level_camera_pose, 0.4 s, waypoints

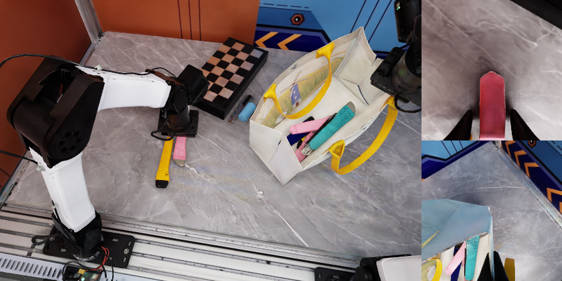R 369 406 397, 39 79 48, 73 5 -68, 4. L -83 669 479, 1 96 26, 100 1 -7, 45. Camera 687, 0 83 56, 100 0 0
R592602349539579548573505432004 L479667370501596526600501493045

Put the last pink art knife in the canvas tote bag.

R592602349539579548573505432000 L479667370501596527600501492000
